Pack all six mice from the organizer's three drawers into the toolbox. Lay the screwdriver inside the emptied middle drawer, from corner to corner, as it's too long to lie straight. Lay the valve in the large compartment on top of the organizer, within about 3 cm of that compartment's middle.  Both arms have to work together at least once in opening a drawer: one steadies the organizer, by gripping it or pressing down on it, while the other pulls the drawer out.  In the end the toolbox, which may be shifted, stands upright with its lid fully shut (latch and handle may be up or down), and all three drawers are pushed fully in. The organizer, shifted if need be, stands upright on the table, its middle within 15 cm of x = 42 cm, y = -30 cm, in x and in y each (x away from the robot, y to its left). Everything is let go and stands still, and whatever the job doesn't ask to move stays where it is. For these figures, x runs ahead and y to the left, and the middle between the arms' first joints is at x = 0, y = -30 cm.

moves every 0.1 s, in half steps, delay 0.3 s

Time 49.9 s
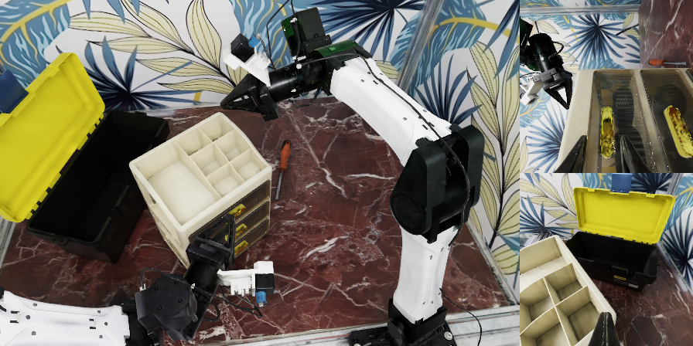C554 R483618377408539495494500600000 L486643331537500593499600501032

R500502496
R500502496
R500504496
R500504496
R500518496
R501536494496498502500
R500542496
R498538500
R496524502
R498532504
R498532504
R498532504494498497500
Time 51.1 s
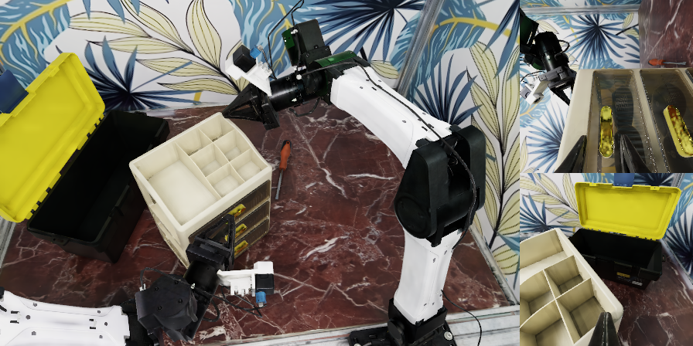C554 R483622376408538494493501600000 L486643331537500593499600501032

R498532504493500495500
R498532504493500495500
R498532504493500495500
R500532504493500495500
R500530504493500495500
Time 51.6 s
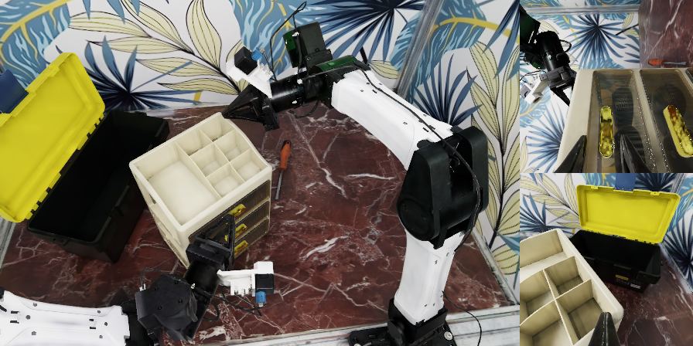C554 R483622376407536494493498600000 L486643331537500593499600501032

R500530504493500495500
R498530504493500495500
R498530504493500495500
R500528504493502493500
R501528506495504493500
R501526506495504493500
R501526506495504493500
R501526506495504491500
R501526506495504491500
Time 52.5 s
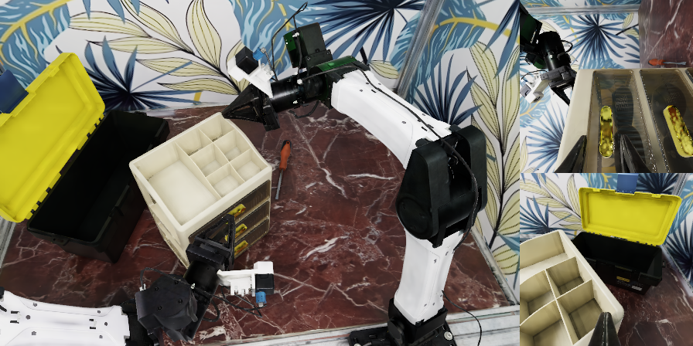C554 R483622376406534492491499600000 L486643331537500593499600501032

R501526506495504491500
R501526506495504491500
R501526506495504491500
R501526506495504491500
R501526506495504491500
R501526506495504491500
R501526506495504491500 L510502503500486500500
R501526506495504491500 L517504506500474500500
R501526506495504491500 L516498516500476500500
R501526506495504491500 L503480525503482492500
R501526506495506491500 L489472529503488490500
R501526506495506491500 L488478531503492492500
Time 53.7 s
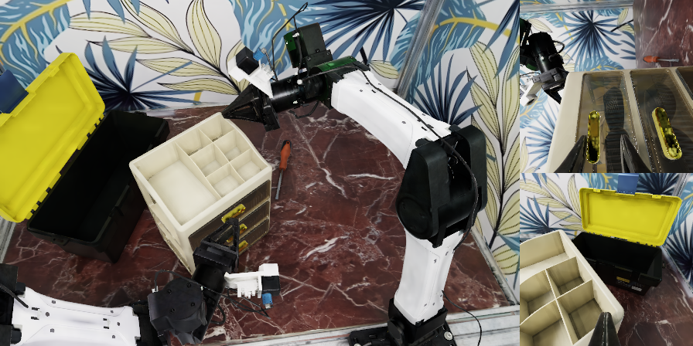C554 R483622376406534492491498600000 L489646332532503595494600499032

R501526506495506491500 L496480522503496492500
R501526506495506491500 L496478518503496492500
R503526506493504491500 L492478517503494492500
R503526506495506491500 L492480515503492492500
R501526506493506491500 L490480515503492492468
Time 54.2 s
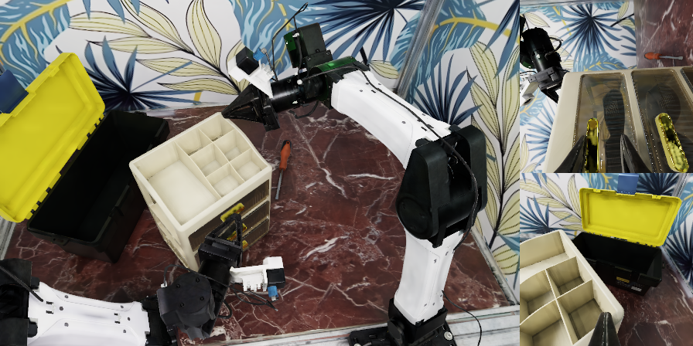C554 R483622376406534492491498600000 L489646334530502595495600499032

R501526506493506491500 L490478515503490492468
R503526506493506491500 L488484513503490494487
R503526506493506491500 L489490511502490496500
R503526506493504491500 L489490511502492496500
R503526506493504491500 L489490511500492496500
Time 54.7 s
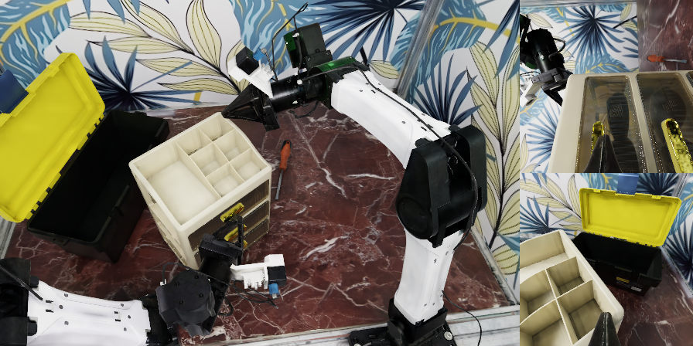C554 R483622376406534492491498600000 L489645334530501595497600500000

R504526504493504491500 L501492494500492498500
R504526502493504491500 L512494479500494498500
R504526502493506491500 L531498457
R504526502493506491500 L549504437
R504526502493506491500 L567508423500508504500
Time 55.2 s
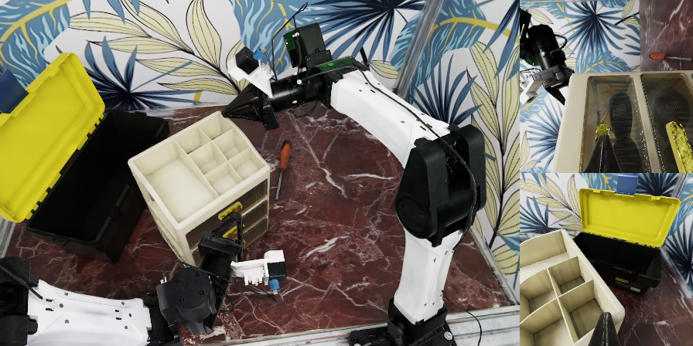C554 R483622376406534492491497600000 L489643335527500596498600500000

R504526502493506491500 L576510414499512506500
R504526502493506489500 L574512416501512506500
R504526502493506489500 L572512418501514506500
R504526502493506489500 L562512431501514508500
R504526502493506489500 L553508440501516506500
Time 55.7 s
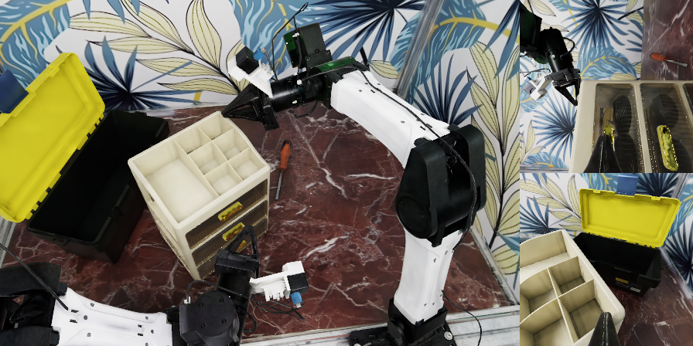C554 R483622376406533492490497599000 L495642326520499598501600501000

R504526502491506489500 L546508449501516506500
R504526502493506489500 L544512451501518508500
R504526502493506489500 L541512458501520510500
R504526502491506489500 L536512466501520510500
R504526502491506489500 L534512470503520510500
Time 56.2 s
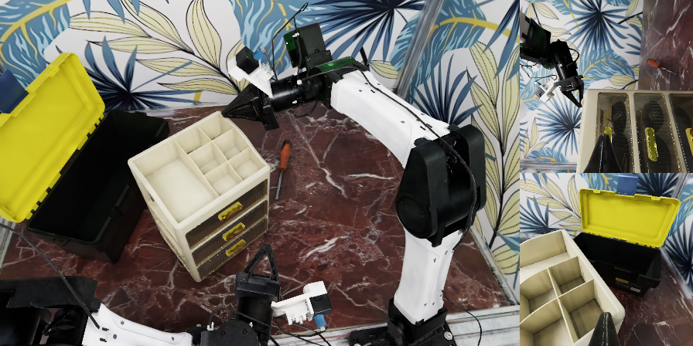C554 R483622376406533492490497599000 L502642318517499599502600501000

R504526502493506489500 L534514470503522512500
R504526502493506489500 L536514470503522512500
R504526502493506489500 L536514470501524510500
R504526502491506489500 L533514474501522510500
R504526502491506489500 L526512483501518508500
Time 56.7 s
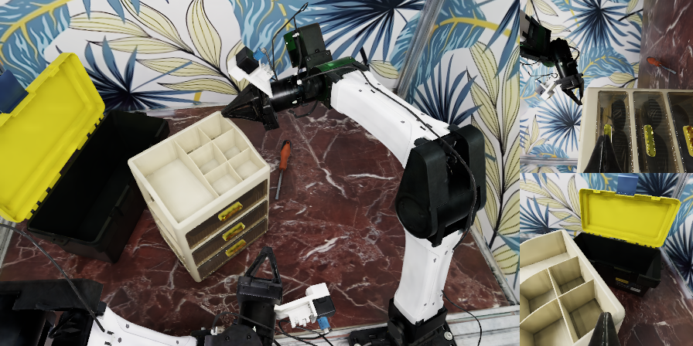C554 R483622376406533492490497599000 L502642317515499599502600500000

R504526502491506489500 L517508492502512504500
R504526502493506489500 L509506495500508502500
R504526502493506489500 L504504498
R504526502493506489500
R504526502493506489500 L496500500
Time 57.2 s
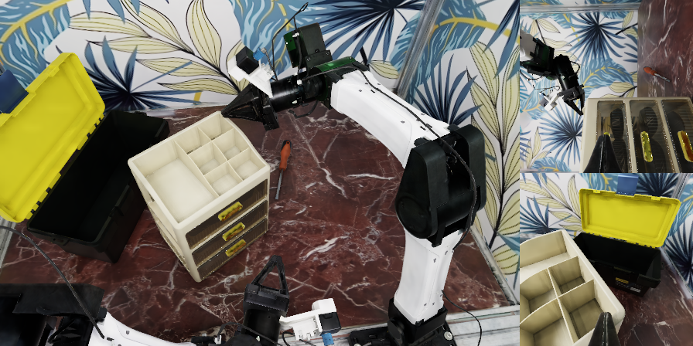C554 R483622376406533492490497599000 L507643314525500597498600501000

R504526502491506489500 L494498501
R504526502493506489500 L494498501
R504526502493506489500 L494498501
R504526502493506489500 L496496502
R504526502491506489500 L496496502
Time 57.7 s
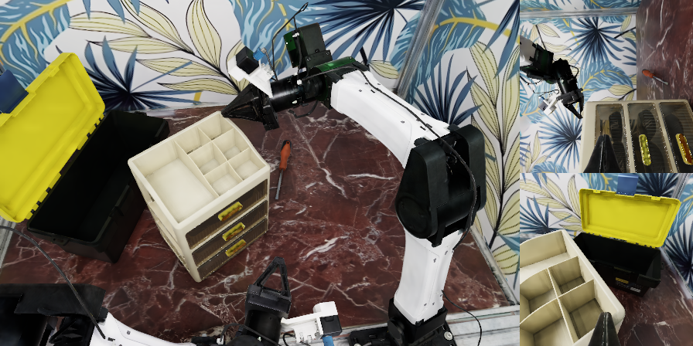C554 R483622376406533492490497599000 L507644314526500597497600501000

R504526502493506489500 L496494500
R504526502493506489500 L496494500
R504526502493506489500 L471492523496496500514
R504526502493506489500 L447492544492496503513
R504526502491506489500 L420492569483492504531
R504526502493506489500 L408496586477490507521
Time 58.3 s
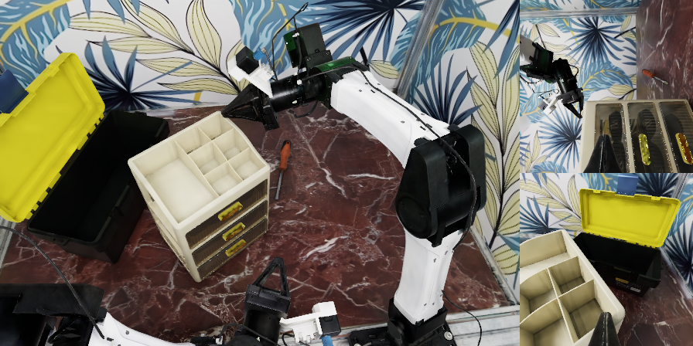C554 R483622376406533492490497599000 L507644314526500597497600501001

R504526502493506489500 L426514570477490511511
R504526502491506489500 L446534552478494516500
R504526502491506489500 L477544526482498518500
R504526502493506489500 L497536510488502515500
R504526502493506489500 L504516502493502507500
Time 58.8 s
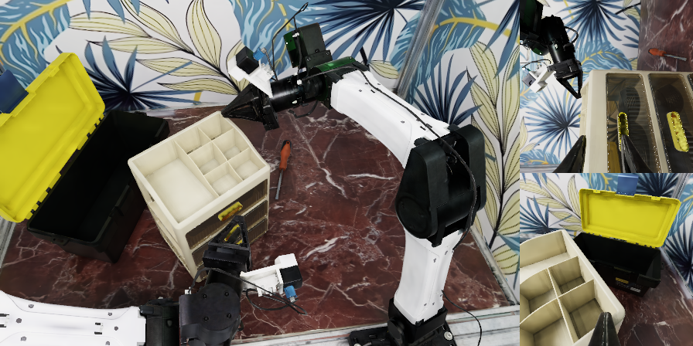C554 R483622376406533492490497599000 L489637328517508598502600492033

R504526502491506489500 L504502504
R504526502493506489500 L504498504
R504526502491506489500 L504494504
R504526502491506489500 L504492504
R504526502491506489500 L504492504
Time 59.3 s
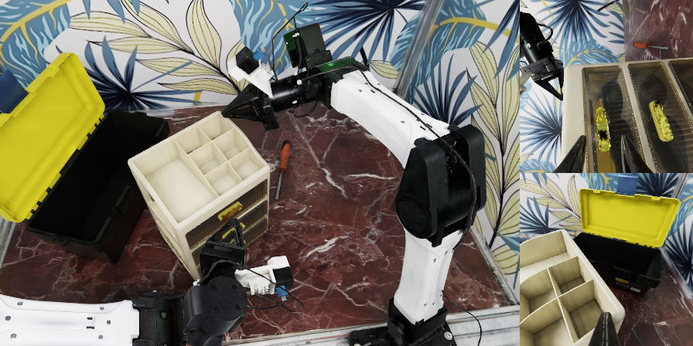C554 R483622376406533492490497599000 L488643329517516597494599485033

R504526502493506489500 L504494502
R504526502493506489500
R504526502491506489500
R504526502491506489500
R504526502493506489500
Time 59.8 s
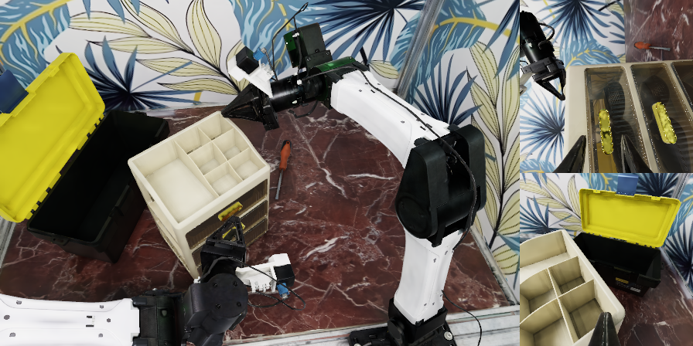C554 R483622376406533492490497599000 L488642329517515597495599485033

R504526502493506489500 L498506516
R504526502491506489500 L497510530
R504526502493506489500 L496510534
R504526502493506489500 L499508528
R504526502493506489500 L500508520
R504526502491506489500 L498510520
R504526502491506489500 L499512512
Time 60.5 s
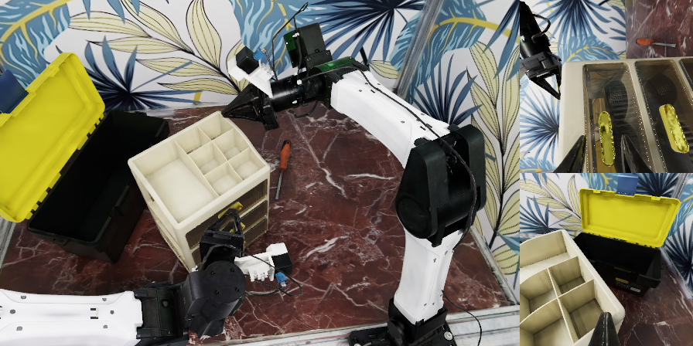C554 R483622376406533492490497599000 L487643334515516598496599485033

R504526502493506489500 L495514506
R504526502493506489500 L492514503
R504526502491506489500 L490514503
R504526502491506489500 L490514503
R504526502491506489500 L490514501
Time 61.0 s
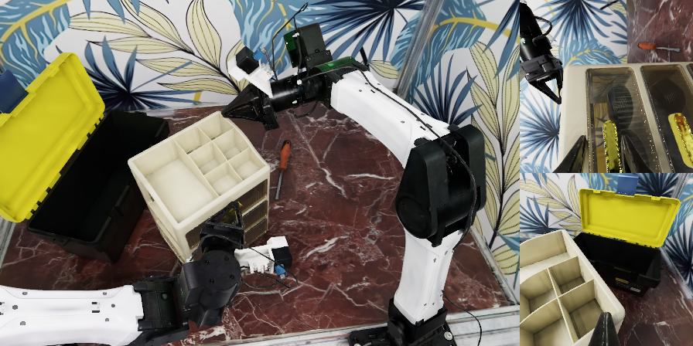C554 R483622376406533492490497599000 L488642337518515597497599485033

R504526502493506489500 L490514501
R504526502493506489500 L492512503
R504526502493506489500 L492508503
R504526502491506489500 L494504503
R504526502491506489500 L492504501
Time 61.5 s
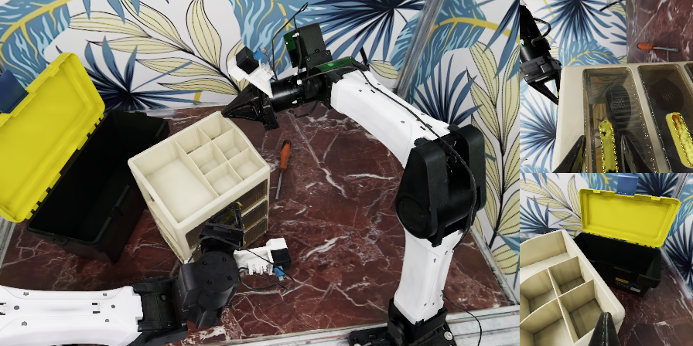C554 R483622376406533492490497599000 L487643337519515597496599485033

R504526502493506489500 L492504501
R504526502493506489500 L492504501
R504526502491506489500 L494502501
R504526502491506489500 L494502501
R504526502493506489500 L494502501
R504526502491506489500 L494502501
R504526502493506489500 L494502501
R504526502493506489500 L494502501
R504526502493506489500 L494502501
R504526502491506489500 L489502505
R504526502493506489500 L483502508
R504526502493506489500 L483502508
R504526502491506489500 L489498507
R504526500491506491500 L495490506500500496466
R504526500491506491500 L496490504500500496466
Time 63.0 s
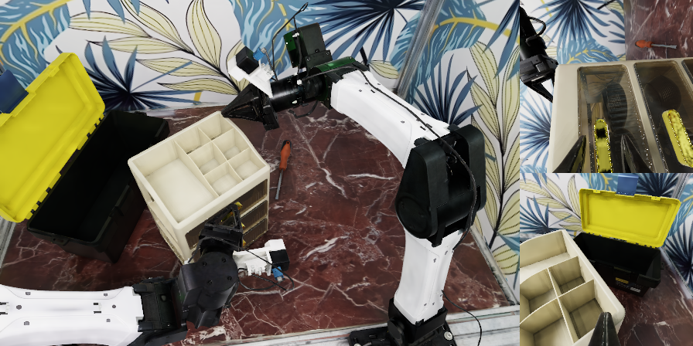C554 R483622376406533492491497599000 L486644337518516597494599485033

R504526500491504491500 L498496502500502500485
R504526498491504489500 L498502502500502504485
R504526498491504489500 L498502502500502504485
R504526498491504489500
R504526500489506489500
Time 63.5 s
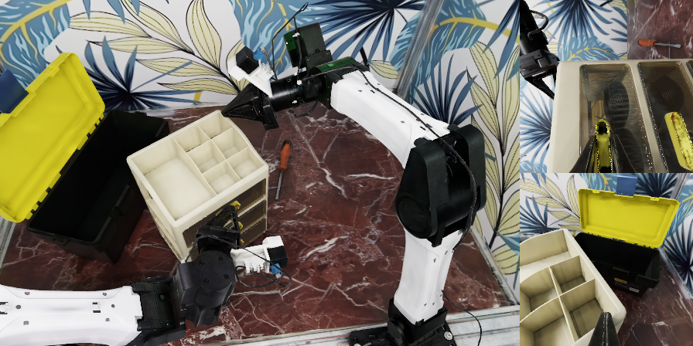C554 R483622377406533493491496599000 L486643337517515597498599485015

R504526500489506489500
R504526500489506489500
R504526498489504489500
R504526498489504489500
R504526498489504489500
R504526498489506489500
R504526498489504489500
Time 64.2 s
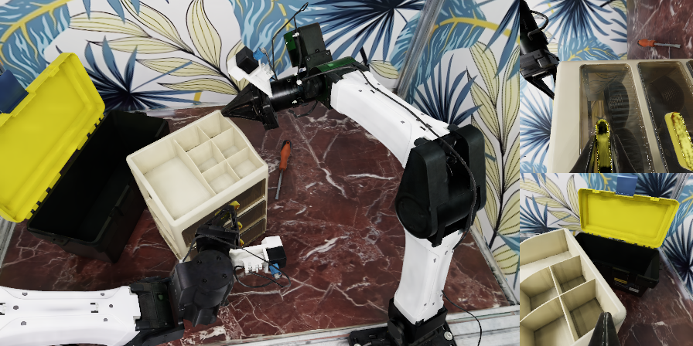C554 R483622377406533493491496599000 L485643338518515597498599485015

R504526498489504489500
R504526498489504489500
R506526499491506491500
R506526499491504491500
R504526498491504491500 L510500487
R504526496489504489500 L519500476
